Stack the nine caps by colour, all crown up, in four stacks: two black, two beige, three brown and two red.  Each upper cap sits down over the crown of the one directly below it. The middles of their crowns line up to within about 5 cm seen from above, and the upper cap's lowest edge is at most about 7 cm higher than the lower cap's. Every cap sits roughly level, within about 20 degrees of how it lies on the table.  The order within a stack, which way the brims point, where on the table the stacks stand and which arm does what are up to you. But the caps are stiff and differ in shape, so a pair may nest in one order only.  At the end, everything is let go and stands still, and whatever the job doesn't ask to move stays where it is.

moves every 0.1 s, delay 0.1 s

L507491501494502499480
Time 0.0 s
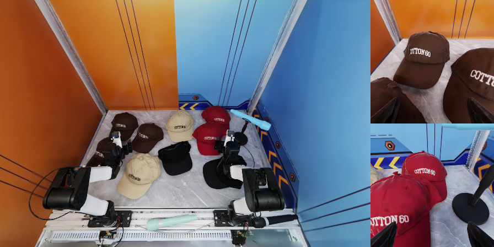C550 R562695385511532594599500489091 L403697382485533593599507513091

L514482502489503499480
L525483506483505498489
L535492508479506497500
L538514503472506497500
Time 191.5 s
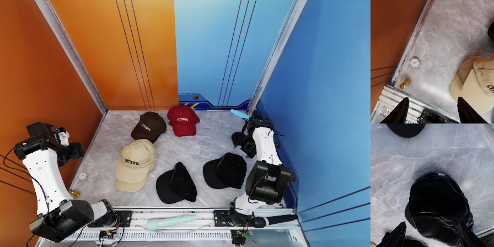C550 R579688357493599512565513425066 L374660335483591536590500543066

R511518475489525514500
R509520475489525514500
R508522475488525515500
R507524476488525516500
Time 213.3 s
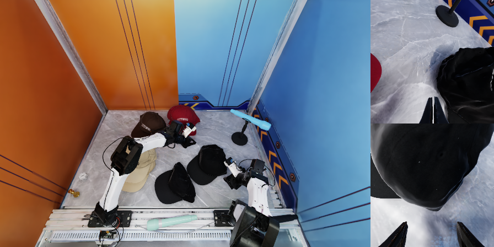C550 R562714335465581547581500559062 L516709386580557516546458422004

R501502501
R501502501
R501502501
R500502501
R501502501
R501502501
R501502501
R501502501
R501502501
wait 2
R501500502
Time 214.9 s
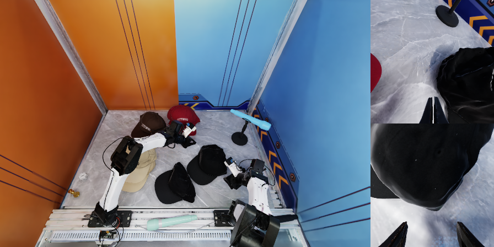C550 R562714335466582546582502558062 L516709386580557516546458422004

R498502502501503500500 L507504501505504502500
R495504503501506499500 L514507503511507502500
R494505504501508499500 L517513503516510504500
R494504506502509499500 L517520499518511505500
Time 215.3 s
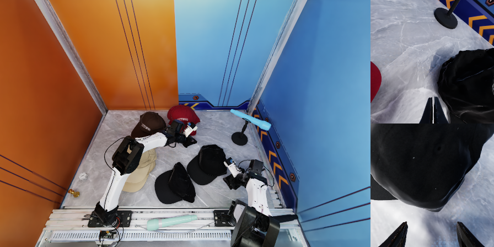C550 R560716335467582547584502555062 L520710388581556516541464416004

R497504508502510499500 L513523499519511505500
R498503508501509499500 L510522502518509504500
R499501508502508499500 L507516504515507503500
R501500508502506499500 L505513504511504502500
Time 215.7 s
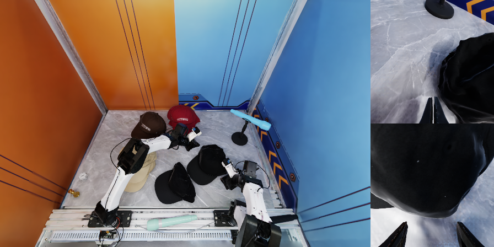C550 R559718335471582549587502549062 L523717387580558515533478408004

R501500507502504499500 L504509503508502501500
R500499506502502499500 L503508502505500500500
R499499505 L502510501504500500500
R498500504 L501513499
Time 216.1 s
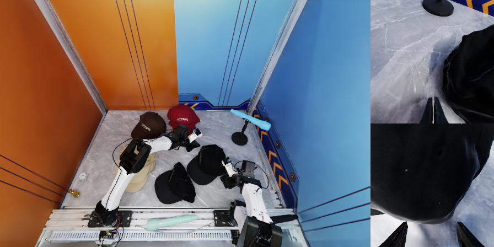C550 R559719337473582551589501545062 L524719388581556517531483406004

R498501504 L500517498
R498500504 L499517496
R499499504 L498516496
R500499503 L497513496499499503500
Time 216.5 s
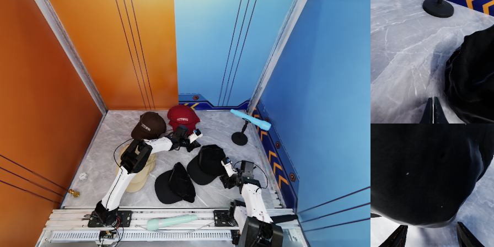C550 R558719337474582551589501545062 L525720388582555517530485406004

R500499503 L497512496499499503500
R499499502 L497512496499499503500
R499499502 L497512496499499503500
R500499502 L497512496499499503500
R500499502 L497512496499499503500
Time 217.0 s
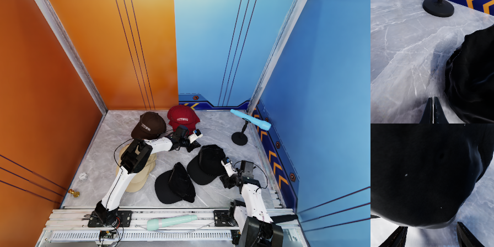C550 R558719337474582551589501545062 L525720388582555518531485406004

R500498503 L497511496
R500498503 L498509497
R500498503 L499505499
R500498503 L499502499
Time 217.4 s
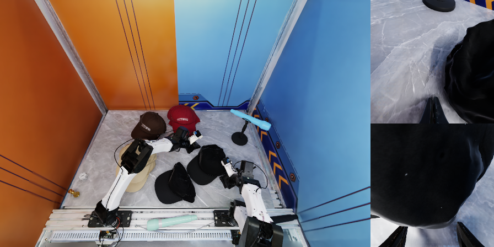C550 R558719337474582551589501545062 L525722387581557518531485406004

R500498503 L499503499
R500498503 L499503499
R500498502 L499503499
R499498502 L499503499
L499503499
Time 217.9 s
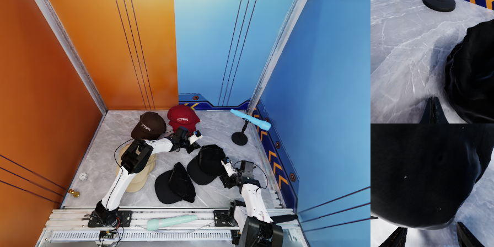C550 R558719337474582552589500545062 L525722387580557518531485406004

L499502499
L499502499
L499502499
L499503499
L499502499
L499502499
L499502499
L499502499
L499503499
R498497505502500500500 L503502492498501500500
R495495510503499501500 L507502485498503500500
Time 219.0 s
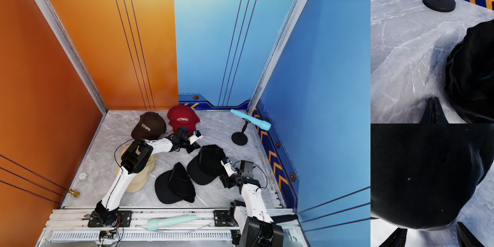C550 R558719338474582552589500546062 L525722387581556518531485406004

R496495509503499501500 L506502485498503500500
R497494511504500501500 L507502482496504500500
R497492513505500501500 L506502481495504500500
R497490515505500501500 L507502479495504500500
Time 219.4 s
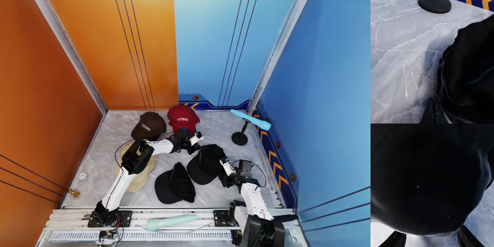C550 R556719339472581551588501547062 L527722386582555518530486405004

R499490515506500500500 L507502479494504501500
R500488516507500500500 L508502476493505501500
R499486518508500500500 L509502473493506501500
R498486519508500500500 L511502470493507501500
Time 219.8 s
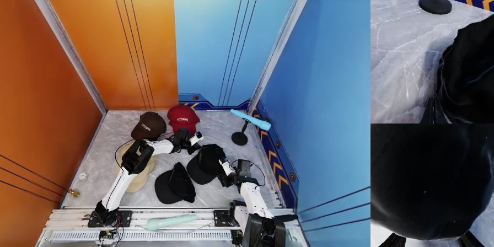C550 R555719339472581551588501547062 L527722386582555519530487405003

R498484521509500500500 L512502467492507501500
R498483523510499501500 L514502464491508500500
R498483522510499501500 L514502462491509500500
R498482522510499501500 L514502462491509500500
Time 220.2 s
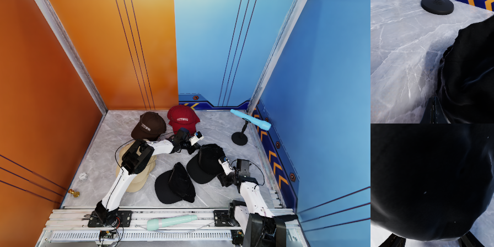C550 R555720339472582551588501547062 L526722387581554520531488406003

R498482521510499501500 L514502461491510501500
R498482520510499501500 L514502461490510501500
R498482520510499501500 L514502461490510501500
R498483520510499501500 L514502461490510501500
R498483520510499501500 L514502461490510501500
R499483520510498501500 L514502461490510501500
R499483520510498501500 L514502460490510501500
R499480520510498501500 L514494460490510501500
R499477520511498501500 L514488460490510501500
R499475520511498501500 L514483460490510501500
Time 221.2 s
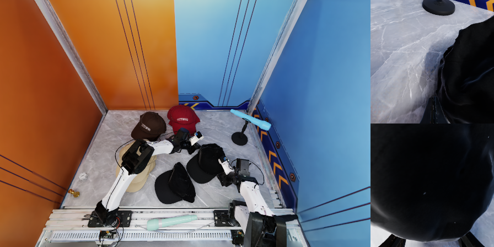C550 R555720340472582550588501547062 L526722387581555522533489406003

R499476519510499501500 L514483460490511500500
R499475520510499501500 L515479461491511499500
R499474521511499501500 L516476463492511498500
R499473522512499501500 L517473464492511497500
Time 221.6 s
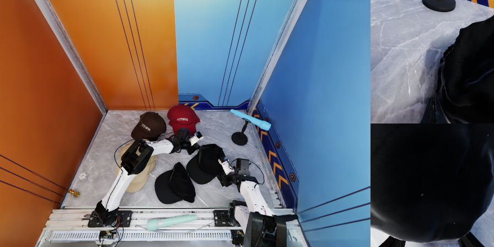C550 R555719339472583549588502547062 L525722386579558520533487407003

R499472522512499501500 L518470465493511497500
R499471523512499500500 L519467466493511496500
R499470524513499500500 L519464467494511495500
R499471524513499501500 L520464468495511495500
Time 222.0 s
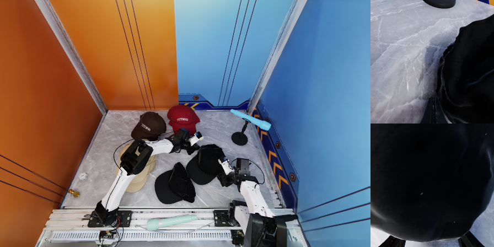C550 R554719338472583548588502547062 L525722385578560519534486407003

R500473524513499501500 L521464468495511494500
R500473525513499501500 L522464469496511493500
R500473525513499501500 L523464470496511493500
R500474525513499501500 L523464470496511493500
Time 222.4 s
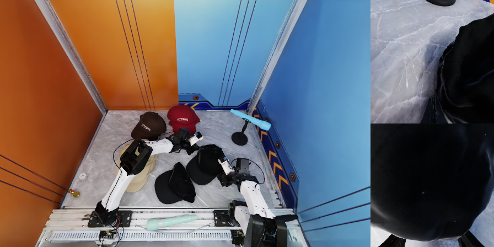C550 R554718338472583548588502547062 L524722385577561519534485407003

R500474525513499501500 L523464470496511493500
R500474525513499501500 L523464470497511493500
R500474525514499501500 L523464470497511492500
R500474525514499501500 L523464470497511492500
R500466525513499501500 L523454470497511492500
R500458525514499501500 L523444470497511492500
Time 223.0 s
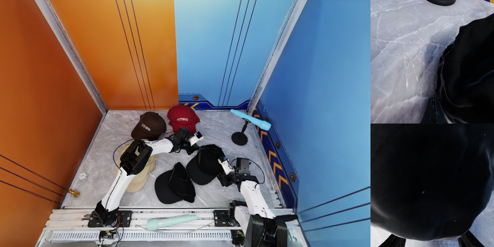C550 R554718338472584547588503547062 L524722384577561518534485407003

R500451525514499501500 L523435470497511492500
R500457524514499501500 L525436471497512491500
R499458521512499501500 L525433469497512491500
R499467520511499502500 L524443467497513491500
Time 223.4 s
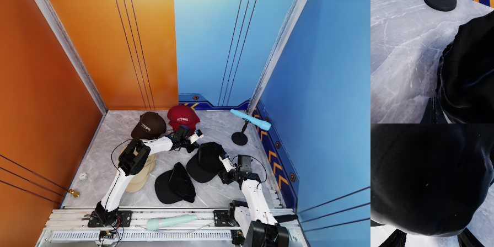C550 R555711340473583549588501547062 L524716385576562520536486408003

R498471519511499502500 L524449466497513491500
R498475519512499502500 L524454467497513490500
R498476520512499502500 L524456467497513490500
R498476520512499502500 L525456468497513490500
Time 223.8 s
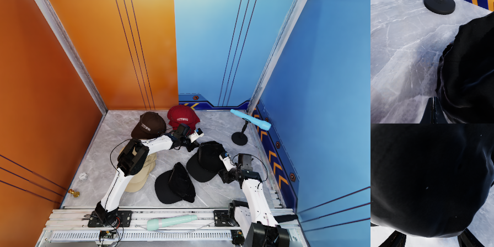C550 R555709340473583549588501547062 L524715385575563519536485408003

R498476520512499502500 L525456467497513490500
R498476520512499502500 L525455468497513490500
R498476520512499502500 L525455468497513490500
R498465519512499502500 L525439468498513489500
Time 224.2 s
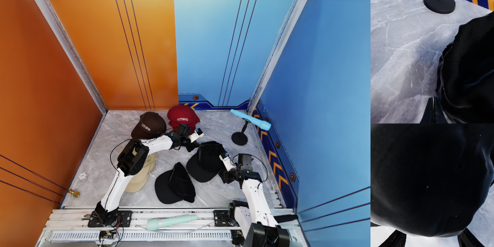C550 R555710340473583549588501547062 L523715385575563519536485408003

R498465519512499502500 L525439468498513489500
R498466519512499502500 L525440468498513489500
R497462517511499502500 L525429468498513489500
R496465517511499502500 L524434467498513489500
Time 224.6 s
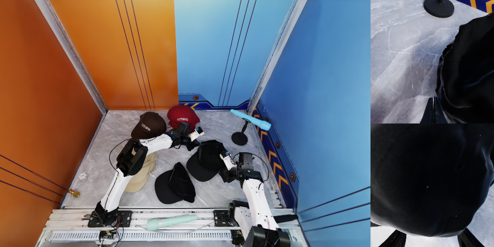C550 R555706340473583549588501547062 L524711385575563519536485408003

R496468517511499502500 L524438467498513489500
R495463516510499502500 L522433465498514489500
R495466516510499503500 L522440465497514490500
R494455516510499502500 L522430465497514490500
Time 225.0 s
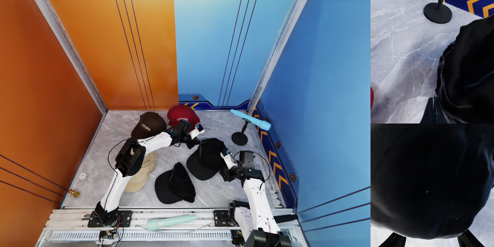C550 R555701340474583550589500546062 L524705386575563519536485408003

R494463515511498503500 L521435464497514489500
R494468515511498503500 L521441464498514489500
R491463513511498503500 L518436462497515491500
R491466514510498503500 L519441462496515492500
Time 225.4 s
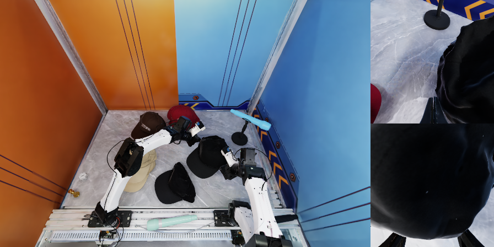C550 R555697340475583550589500545062 L524700386575564519536485408003

R490455513510499503500 L518431462496516493500
R491462513511498503500 L517440461496516492500
R486456510511498503500 L513439458494517494500
R482452507510499504500 L508441453492518496500
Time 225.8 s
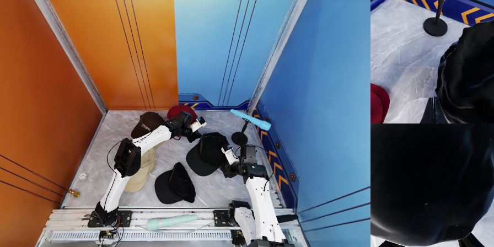C550 R554690339476583550590500544062 L525690386574564518535486407003

R476447503510500504500 L503437450491519497500
R472446501511502505500 L498442446490520498500
R468453497510504506500 L491458440487521501500
R467457495510507506500 L486469436485521502500
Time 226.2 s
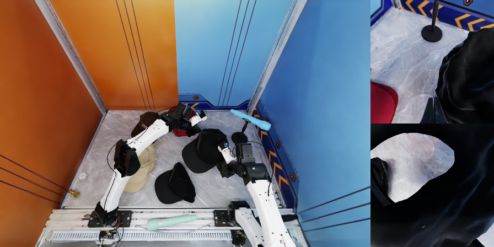C550 R547681336475583550589499546062 L522676385574565516531489406003

R466462495510511507500 L482478435485521503500
R468466496510514507500 L478479435485520502500
R481471505510516507500 L486472442487518498500
R483474506510518507500 L484466442489517496500
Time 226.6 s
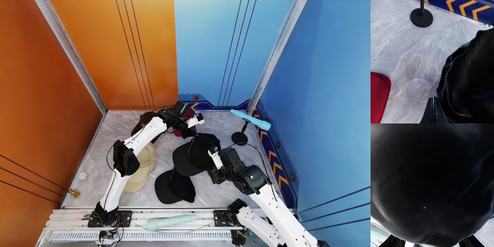C550 R532675325471582549587501550062 L515678376567575503523483404003

R481478504509520507500 L481464442490516496500
R473481499510519505500 L475466438489516497500
R474484499509521505500 L472467438489515498500
R476486500510523505500 L472471439489515497500
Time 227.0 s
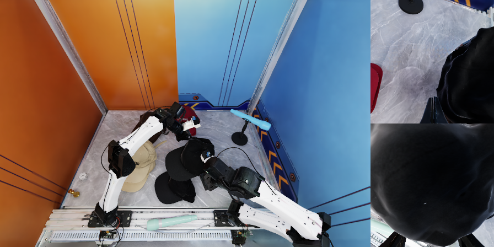C550 R523674318472583548588502548062 L507677369562578496518481403003

R476487500511522506500 L473475440489514497500
R477489501512522506500 L472479440488514498500
R479490503513521506500 L471481441488513499500
R489487511513519506500 L480478449488511497500
